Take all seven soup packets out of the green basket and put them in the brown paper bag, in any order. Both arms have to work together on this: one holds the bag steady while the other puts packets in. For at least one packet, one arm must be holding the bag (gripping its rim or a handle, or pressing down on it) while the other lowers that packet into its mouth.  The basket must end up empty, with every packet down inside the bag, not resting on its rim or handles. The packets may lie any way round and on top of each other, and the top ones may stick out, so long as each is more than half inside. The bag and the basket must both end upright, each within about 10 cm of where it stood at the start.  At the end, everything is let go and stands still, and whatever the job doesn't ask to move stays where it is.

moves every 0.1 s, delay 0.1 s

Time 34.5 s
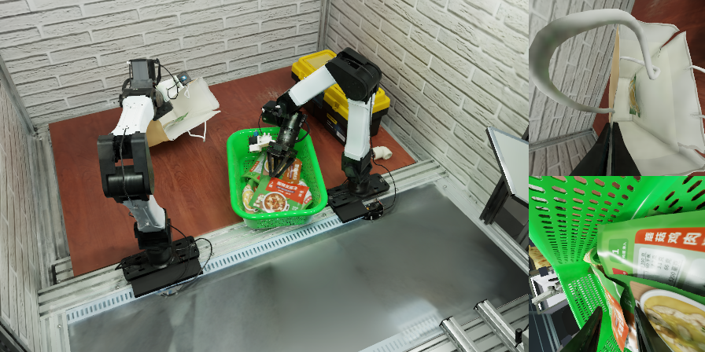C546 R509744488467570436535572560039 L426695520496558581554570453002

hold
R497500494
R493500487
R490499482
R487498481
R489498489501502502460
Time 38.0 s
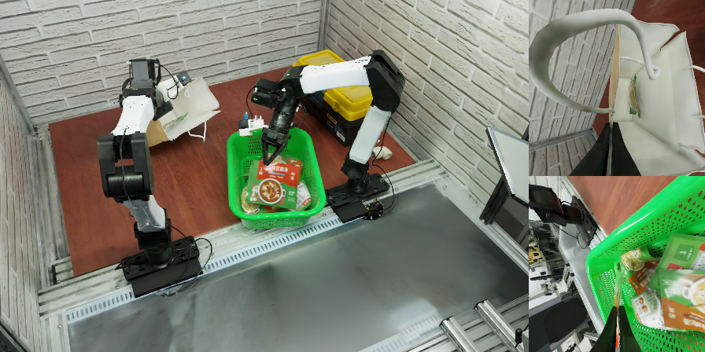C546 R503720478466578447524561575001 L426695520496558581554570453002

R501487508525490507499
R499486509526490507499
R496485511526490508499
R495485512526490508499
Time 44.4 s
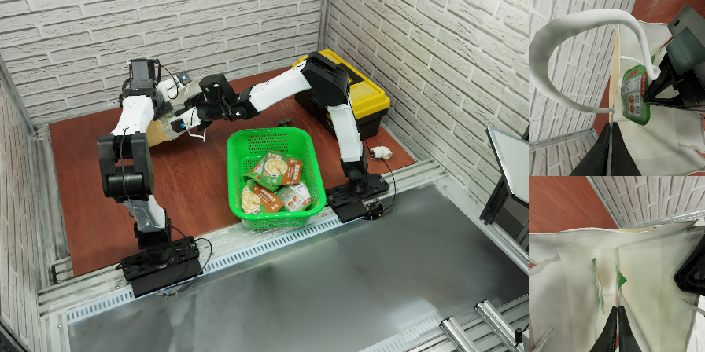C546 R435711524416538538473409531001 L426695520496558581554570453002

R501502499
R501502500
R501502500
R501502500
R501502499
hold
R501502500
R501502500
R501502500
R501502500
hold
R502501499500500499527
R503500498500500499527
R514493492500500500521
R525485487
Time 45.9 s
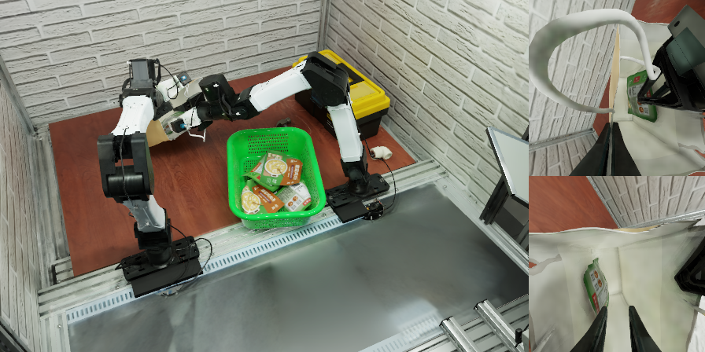C546 R435711524416539538473409531027 L426695520496558581554570453002

R528482486
R531473482500502501510
R534473479499504501510
R534484481498505499506
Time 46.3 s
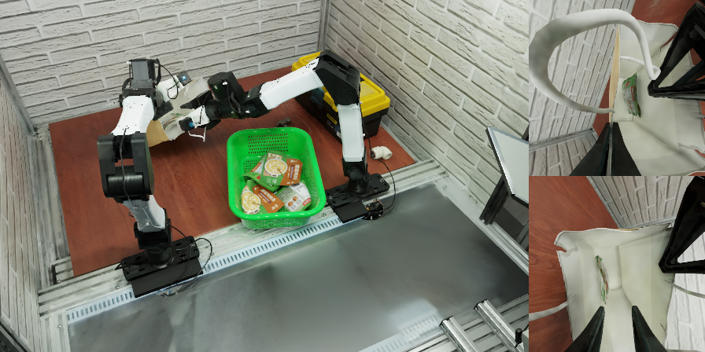C546 R443707520416538538472409531036 L426695520496558581554570453002

R539492483496510496500
R543498486494516494500
R541502487494516494500
R544502488493519493500
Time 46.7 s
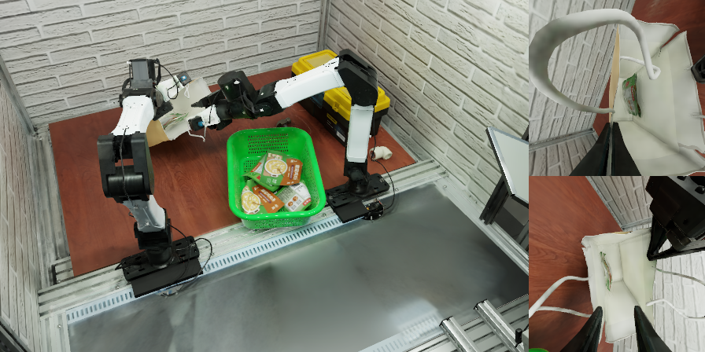C546 R453703513419541542473411536039 L426695520496558581554570453002

R548504490493521493500
R545505492494520493500
R549505492493521493500
R552507492493522492500
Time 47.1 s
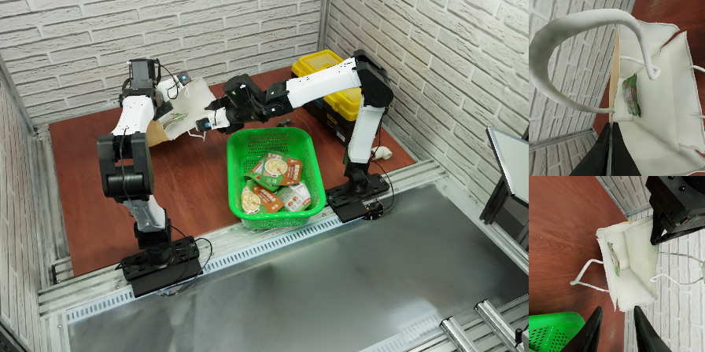C546 R463702508428548550475415546039 L426695520496558581554570453002

R547506493494520493500
R549503492494521493500
R550501492494523494500
R542497494496520496500
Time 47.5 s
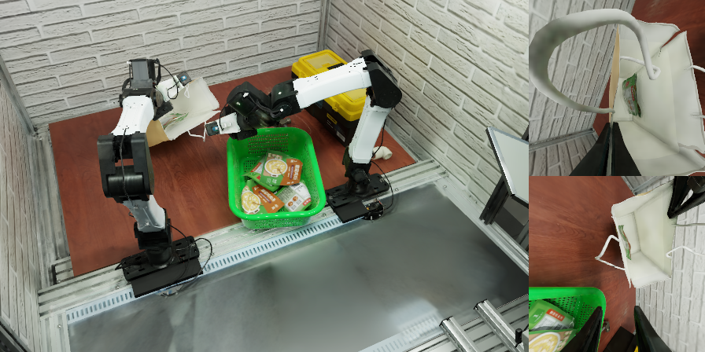C546 R475705504442558557476421556039 L426695520496558581554570453002

R545498493496521496500
R549500493495522495500
R543499494497519496500
R544504493498517496500
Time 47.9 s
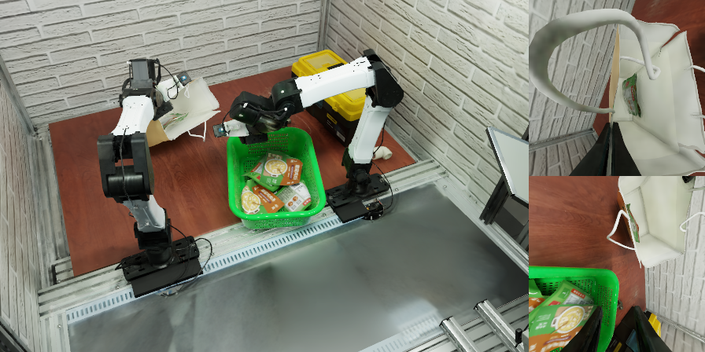C546 R485706499454564561482426565039 L426695520496558581554570453002

R547509492499516495500
R551512489499515495500
R540508494501512496500
R541513496501513496500
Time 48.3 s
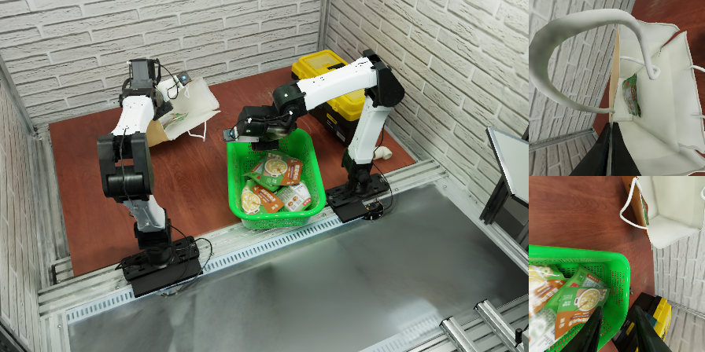C546 R495709494464569562488430571039 L426695520496558581554570453002

R542516495501514496500
R547522491501514495500
R537516496502511495500
R536520497501511494500
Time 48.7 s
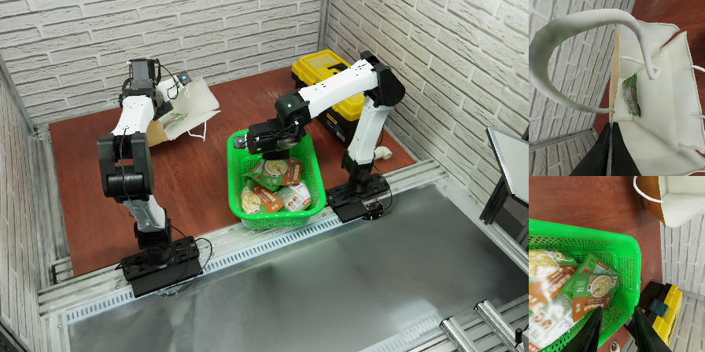C546 R504714489472572564494433574039 L426695520496558581554570453002

R535525495500512494500
R539531491500511493500
R533537494501509494500
R525536499502507496500
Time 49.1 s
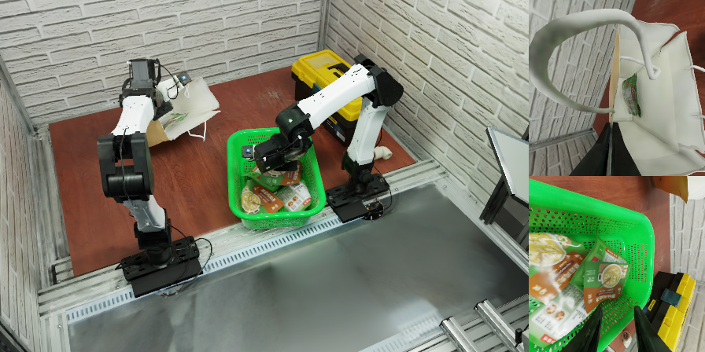C546 R512722486480574564499435576039 L426695520496558581554570453002

R516533503502504497500
R510527502502502499500
R506521501
R505517502
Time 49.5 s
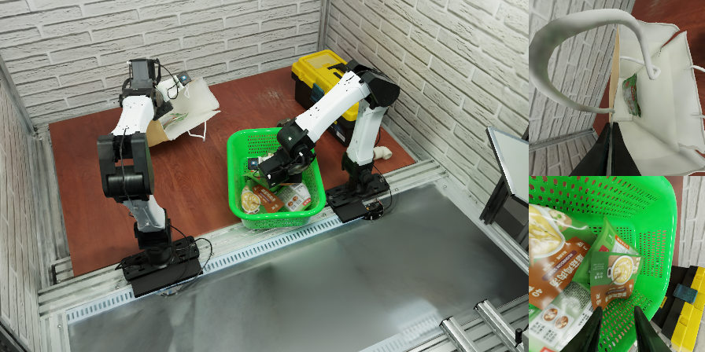C546 R516733485484575564501435576039 L426695520496558581554570453002

R506514502503500498500
R507512503503500498500
R507511504503500497500
R508510504503499497500
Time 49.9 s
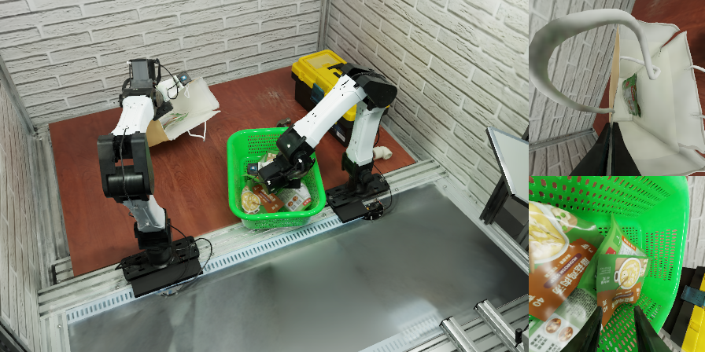C546 R515737485484575564503436577039 L426695520496558581554570453002

R508510504504499497500
R509509505504499497500
R509506505504499496500
R509503505504499496500
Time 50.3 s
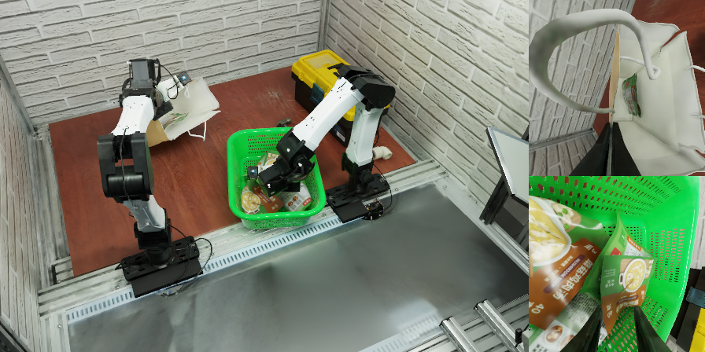C546 R515740485483576563503436577039 L426695520496558581554570453002

R509501505504499496500
R509500505504499496500
R510500506504499496500
R510500506504499496500
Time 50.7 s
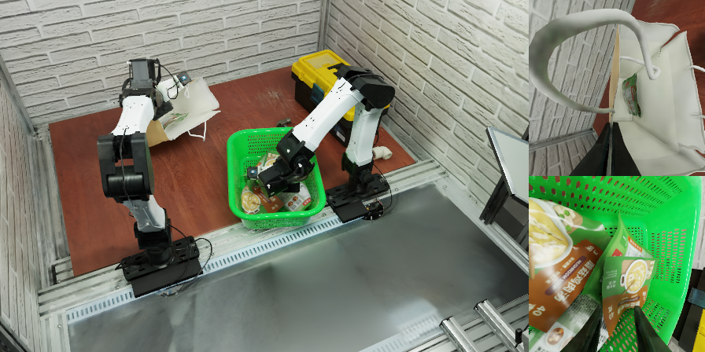C546 R515741484483576563504437577039 L426695520496558581554570453002

R510500505504499496500
R507498504504499497500
R504497503503500498500
R502498503
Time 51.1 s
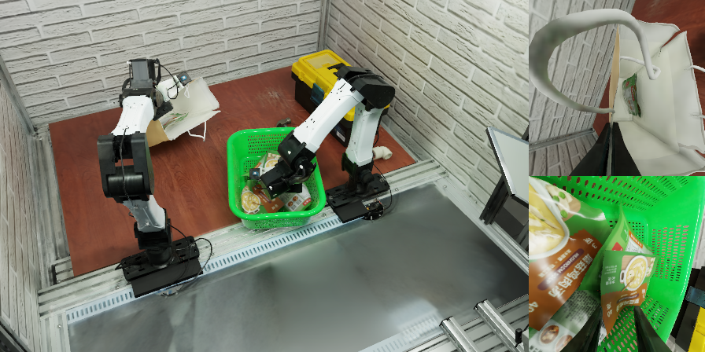C546 R517741485485575564501435576039 L426695520496558581554570453002

R500498503
R499498502
R498499501
hold
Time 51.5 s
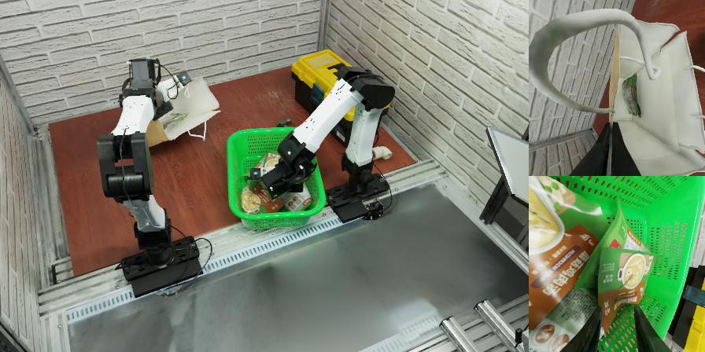C546 R517741486486574566500434575039 L426695520496558581554570453002

hold
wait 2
R498502499500501501500
R497505498500503501500
R496505497500503501500
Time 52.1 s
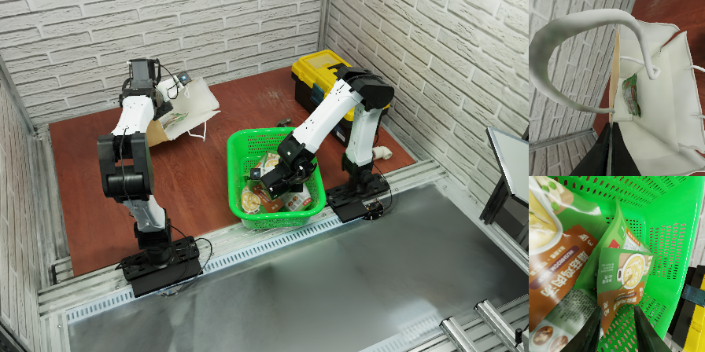C546 R518741486486574566500433574039 L426695520496558581554570453002

R495506496499504502500
R493505495498505503500
R493505495498504504500
R494507495498503503500
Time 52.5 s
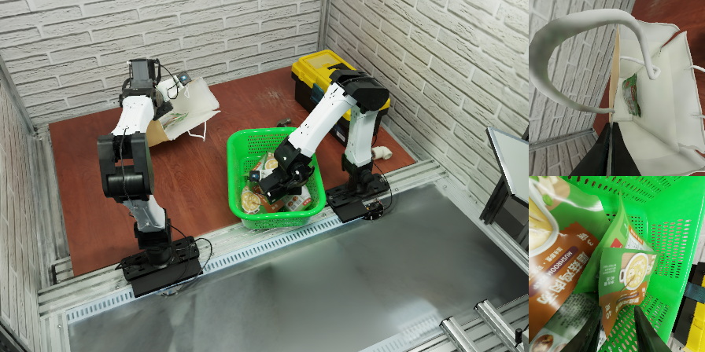C546 R517743486489573568502432573039 L426695520496558581554570453002

R495508496498503503500
R495508496498502502500
R495510495497502502500
R496511495496501502500
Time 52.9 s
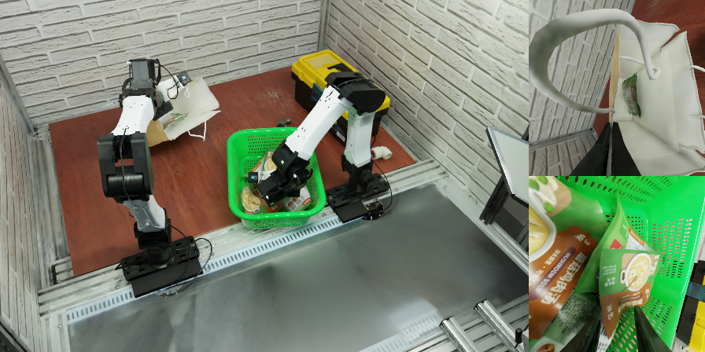C546 R517745486489571569505431572039 L426695520496558581554570453002

R497510495496501502500
R499511496497501501500
R501513497
R503513498
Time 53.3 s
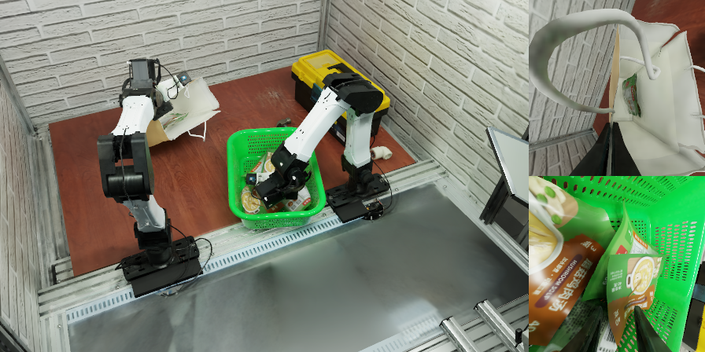C546 R515747485488572568506432573039 L426695520496558581554570453002

R503513498
R503513498497501499500
R500500500500500500500
R500500500
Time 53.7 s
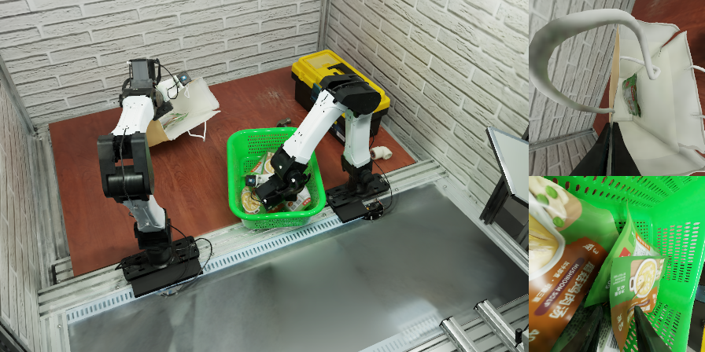C546 R514748485487571569507431572039 L426695520496558581554570453002

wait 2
R501500506
R502499512
R502499516
R503499519
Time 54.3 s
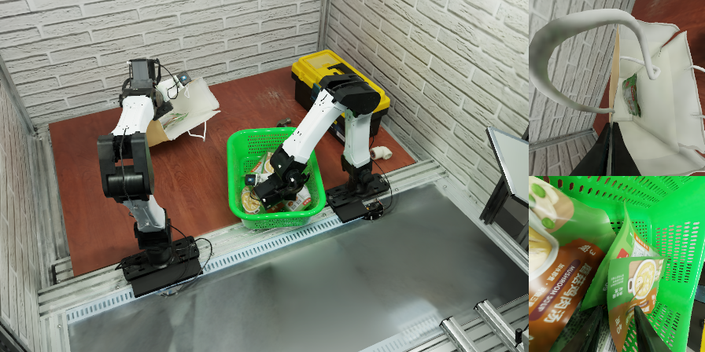C546 R514748487488571569507431572039 L426695520496558581554570453002

R502498512499498501460
R500498505499498501460
R498494500499497501482
R501498495494500501490
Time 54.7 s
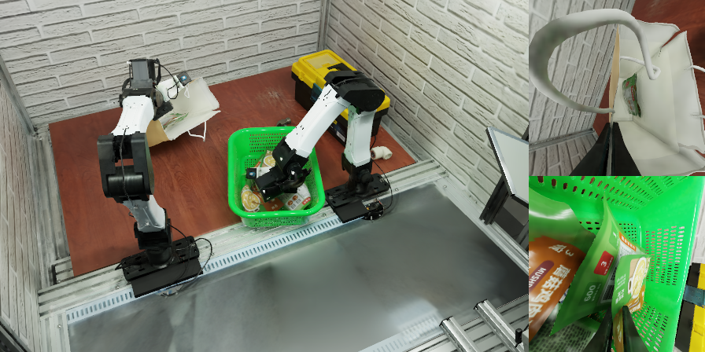C546 R515745493487566574505426567009 L426695520496558581554570453002

R501495493491502501492
R500491492490503502493
R499484493490503502494
R499479494489503502495
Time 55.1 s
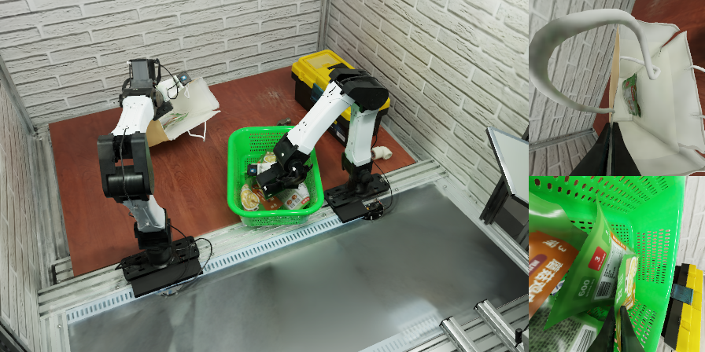C546 R515741494486565575504425566005 L426695520496558581554570453002

R500471499491502502500
R501464505493501500500
R503457508496500498496
R504453508497499497497
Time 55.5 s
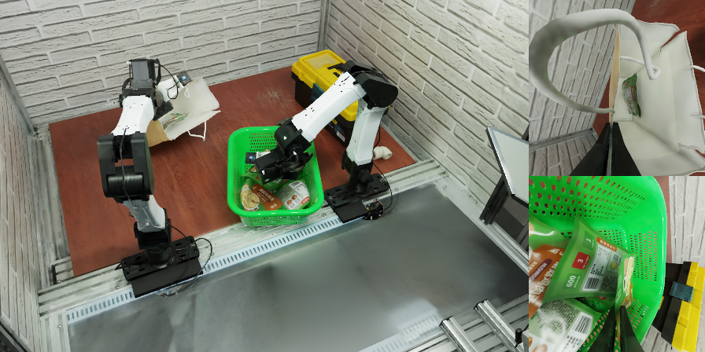C546 R514732494486570570509430571004 L426695520496558581554570453002

R505467504498498497497
R507482502499498496497
R507495501499498496497
R504498500498499497497
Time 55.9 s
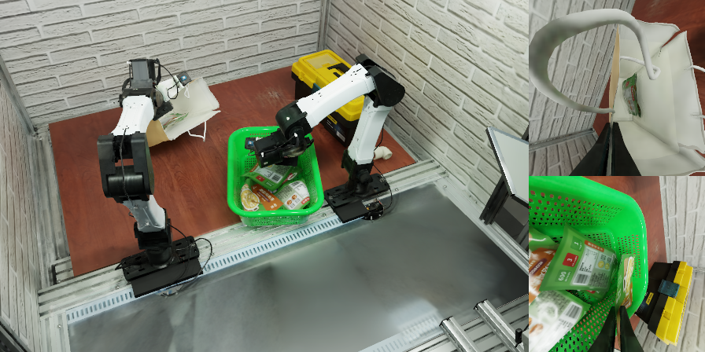C546 R514722495486570570509430571004 L426695520496558581554570453002

R502498499
R501498499
R500498499
R499497499
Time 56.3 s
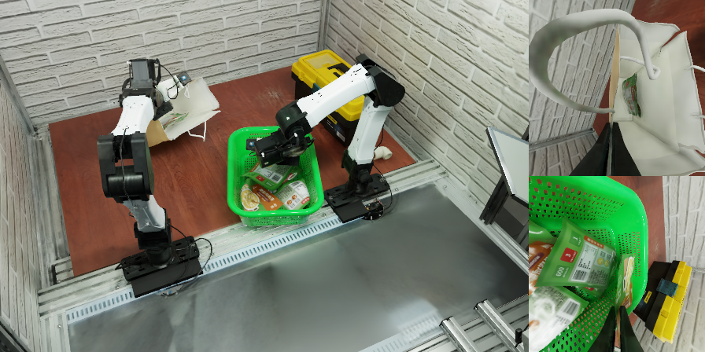C546 R515722496488571570506431572004 L426695520496558581554570453002

R499498499
hold
hold
hold
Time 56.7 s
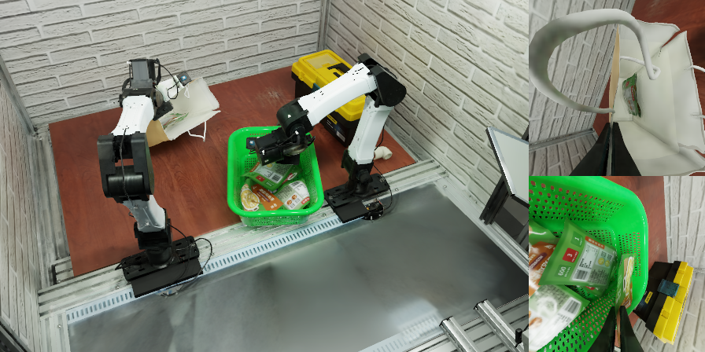C546 R515722495487572568506432573004 L426695520496558581554570453002

hold
R498489499500492501497
R497479497500484502497
R494469495499477502497
R490465494500473502497
R482464492501471500497
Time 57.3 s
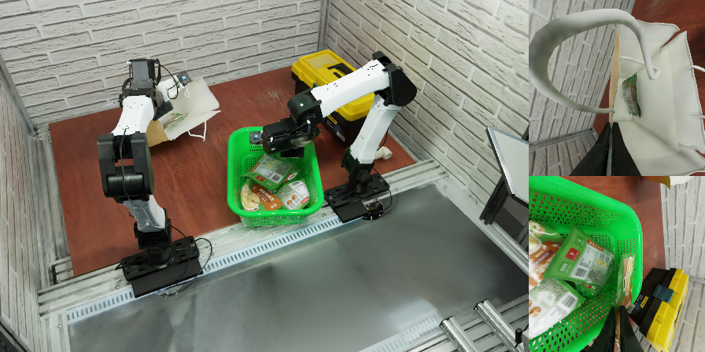C546 R516715496476572565499433574004 L426695520496558581554570453002

R477463491501470499497
R469460490501470499497
R464458491500469500497
R459458492500469501497
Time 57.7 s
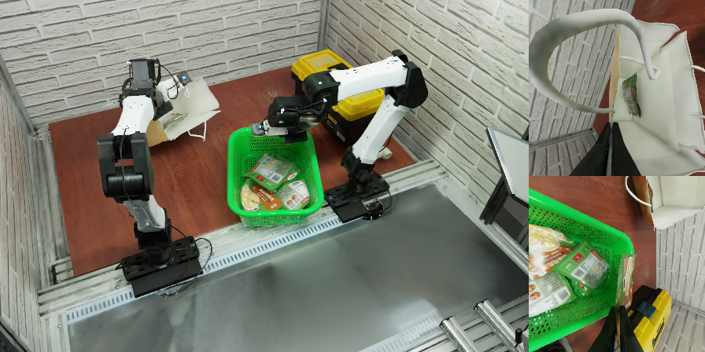C546 R511702494460573556479433571004 L426695520496558581554570453002

R456458492499468501497
R452459492499467502497
R448461491499466502497
R446467491499465502497
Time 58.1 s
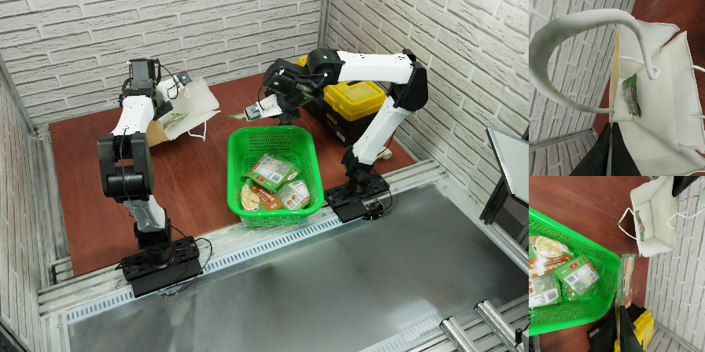C546 R501688495447573543462434565004 L426695520496558581554570453002

R445470490499465503497
R446485496499471504497
R446497502500478505497
R454505502500484505497
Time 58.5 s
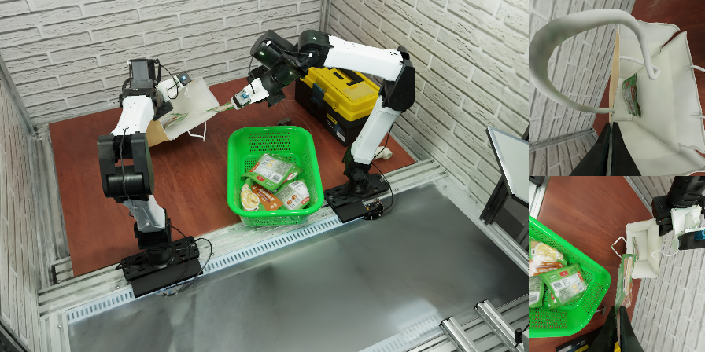C546 R488681498439574528446435554004 L426695520496558581554570453002

R454509506501489507497
R454510510502492510497
R454513515503495512497
R453521518503496510497
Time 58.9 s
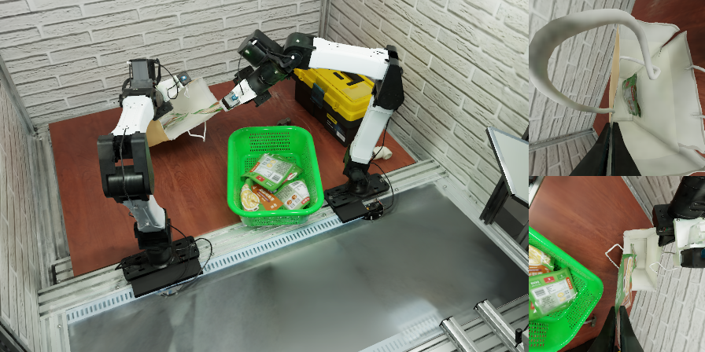C546 R479685502436573524443434549004 L426695520496558581554570453002

R452522519503496510497
R452519518503497511497
R453520518504497512497
R454521517504497512497
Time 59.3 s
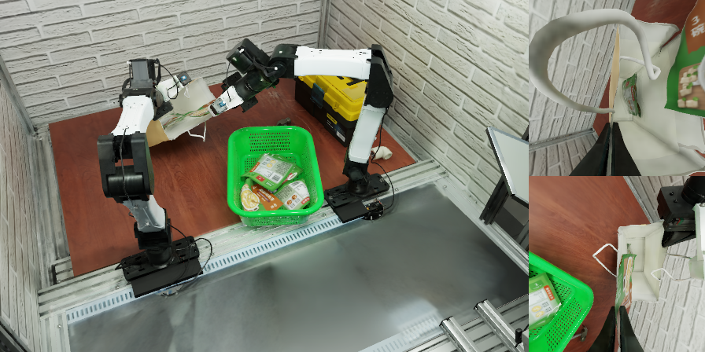C546 R470694509434571527444431546004 L426695520496558581554570453002

R456520517503497511497
R456521518503497511497
R456521518503497511497
R459521517503497511497
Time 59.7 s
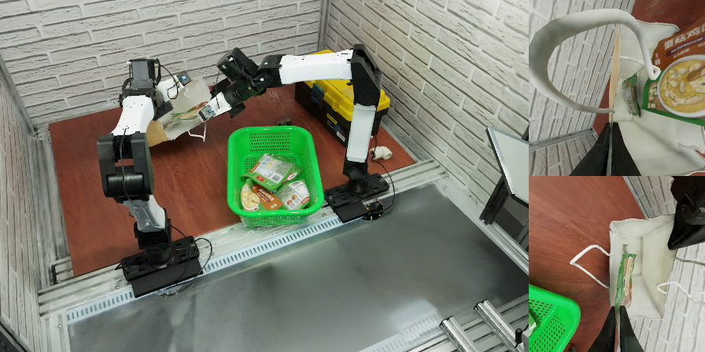C546 R460702515432567529447427544004 L426695520496558581554570453002

R461521516503497510497
R464518514503497510497
R467514511503497510497
R471512509502497509497
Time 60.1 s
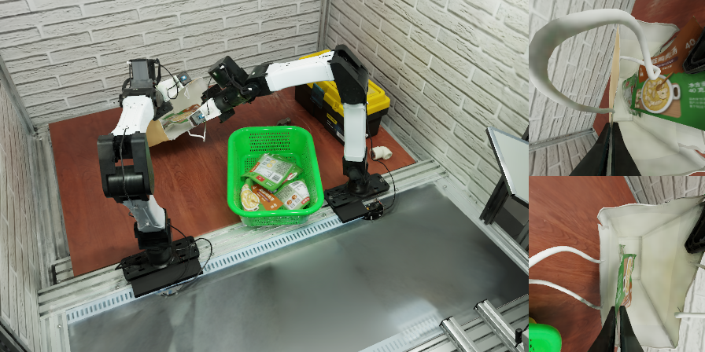C546 R452710521429564531450424542004 L426695520496558581554570453002

R476507505502497508497
R479506504501497507497
R480505504500497507497
R480505504500497507497
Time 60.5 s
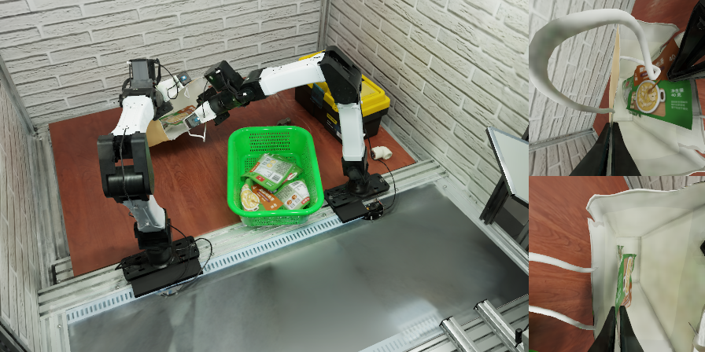C546 R448713524428562531451423540004 L426695520496558581554570453002

R481504504500497506497
R480502503500497506497
R480500503500497507497
R480501503500498507497
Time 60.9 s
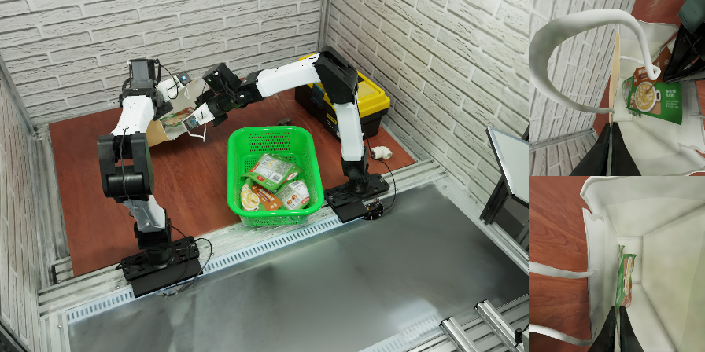C546 R447716525428562531451423540004 L426695520496558581554570453002

R482501501500498506497
R484500499500497505497
R486501498500497505497
R488501498499498505497
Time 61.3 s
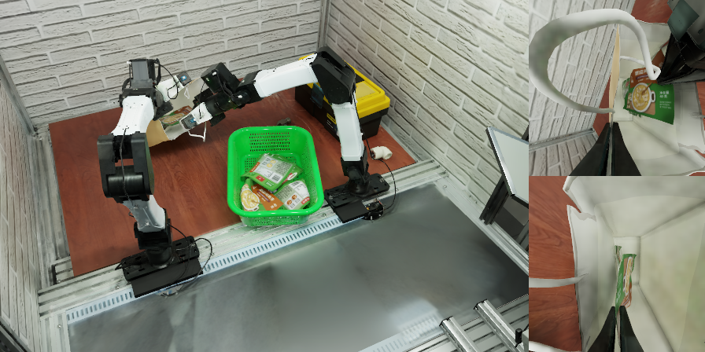C546 R445716526427560531452422540004 L426695520496558581554570453002

R488501498499498505497
R488501498499498505497
R489501498499498504497
R492501497499498503497
